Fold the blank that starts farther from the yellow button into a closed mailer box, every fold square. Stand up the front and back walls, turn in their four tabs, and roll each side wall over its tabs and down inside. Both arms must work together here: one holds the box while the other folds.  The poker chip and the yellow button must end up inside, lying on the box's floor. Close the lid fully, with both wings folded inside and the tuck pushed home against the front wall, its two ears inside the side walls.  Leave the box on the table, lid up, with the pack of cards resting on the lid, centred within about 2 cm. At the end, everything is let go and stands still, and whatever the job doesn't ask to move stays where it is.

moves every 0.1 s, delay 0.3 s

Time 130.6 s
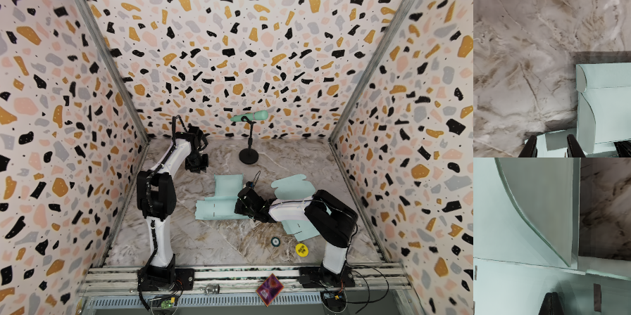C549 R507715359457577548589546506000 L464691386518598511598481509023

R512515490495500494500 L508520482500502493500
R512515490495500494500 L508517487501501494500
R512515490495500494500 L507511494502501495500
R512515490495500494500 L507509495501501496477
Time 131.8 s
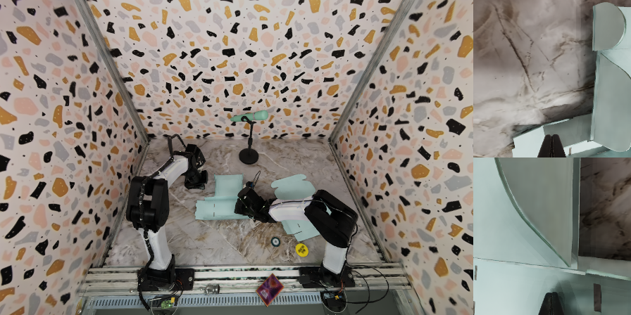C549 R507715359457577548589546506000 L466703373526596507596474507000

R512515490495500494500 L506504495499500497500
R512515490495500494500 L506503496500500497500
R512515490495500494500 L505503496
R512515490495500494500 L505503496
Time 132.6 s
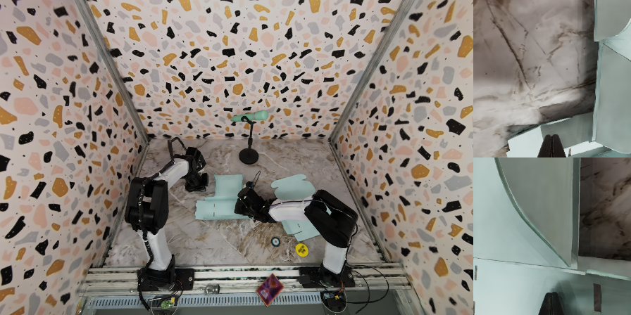C549 R507715359457577548589546506000 L468704372528596507596471506000

R512515490495500494500
R512515490495500494500
R512515490495500494500
R512515490495500494500
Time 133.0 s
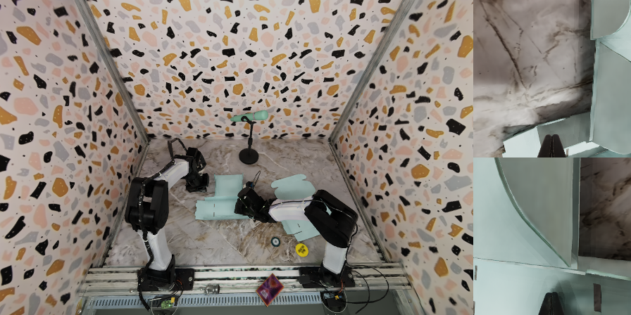C549 R507715359457577548589546506000 L468704371529595507595471507000

R512515490495500494500 L500507498
R512515490495500494500 L501515497
R512515490495500494500 L502521496
R512515490495500494500 L503523497500499500500
R512515490495500494500 L504516497
R512515490495500494500 L505510496
R512515490495500494500 L506505492
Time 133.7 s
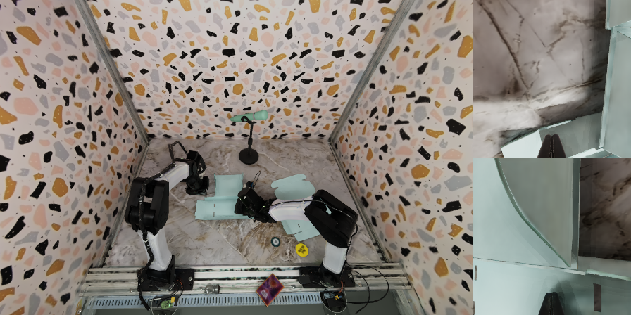C549 R507715359457577548589546506000 L469709369529596506595471507000

R512515490495500494500 L507501488
R512515490495500494500 L508499484
R512515490495500494500 L509499483
R512515490495500494500 L511501483
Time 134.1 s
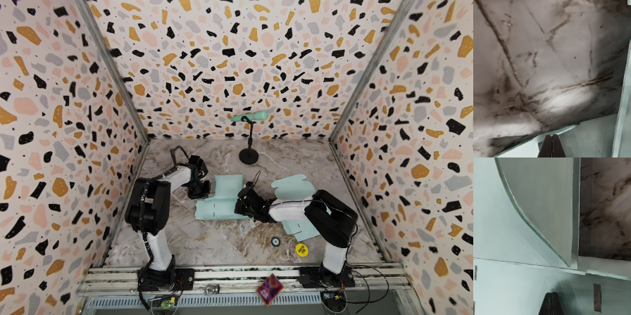C549 R507715359457577548589546506000 L471712365529595506595470507000

R512515490495500494500 L511502483
R512514490495500494500 L512503487
R512515490495500494500 L512503490
R512515490495500494500 L510503497
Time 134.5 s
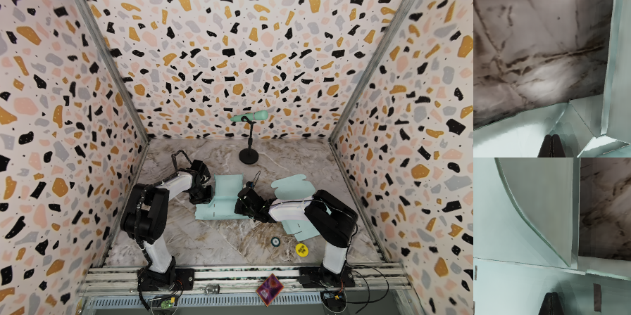C549 R507715359457577548589546506000 L474712358530595506595470506000

R512515490495500494500 L507503501
R512515490495500494500 L492496496501498502500
R512515490495500494500 L480490487501498502500
R512515490495500494500 L470489477
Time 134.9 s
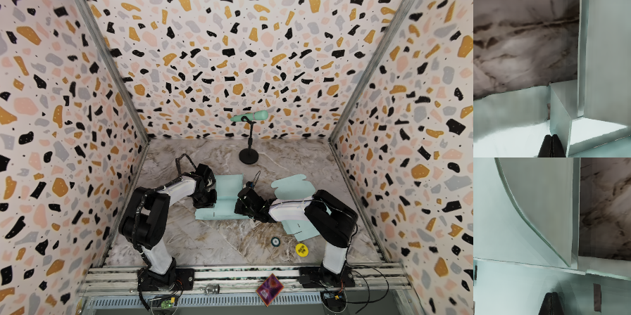C549 R507715359457577548589546506000 L479712355531595506595469506000

R512515490495500494500 L465490471
R512515490495500494500 L472497476498500503500
R512515490495500494500 L476503471496502503500
R512514490495500494500 L477506467496503503500
